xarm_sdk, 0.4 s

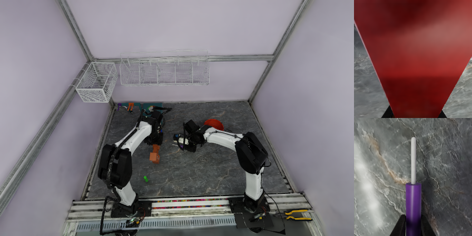R 323 2 35, 13 33 -93, 96 -27 4, 15. L 320 186 100, 9 -4 -99, -11 -99 3, 36. Camera -106 77 873, 63 -2 -78, -3 -100 0
right.set_servo_cartesian([323.5, 1.8, 34.8, 177.6, -20.9, 75.5])
right.set_gripper_position(136)
left.set_servo_cartesian([320.3, 186.4, 100.1, 178.0, -5.7, -5.9])
left.set_gripper_position(319)

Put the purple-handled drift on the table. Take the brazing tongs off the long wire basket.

right.set_servo_cartesian([311.6, 0.5, 18.1, 180.5, -19.2, 75.7])
right.set_gripper_position(0)
left.set_servo_cartesian([293.7, 199.3, 81.1, 180.4, 2.2, -6.5])
left.set_gripper_position(174)
